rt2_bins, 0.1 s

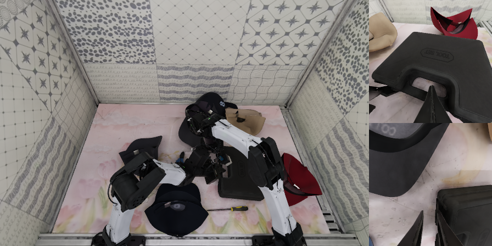R 385 -85 54, 13 -23 -97, -9 -97 22, 26. L 282 -115 57, 21 -84 -50, -98 -22 -4, 0. Camera -109 69 884, 63 -1 -78, 0 -100 1

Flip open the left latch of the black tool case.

0 129 129 125 128 128 128 183 128 128 128 128 128 128 255
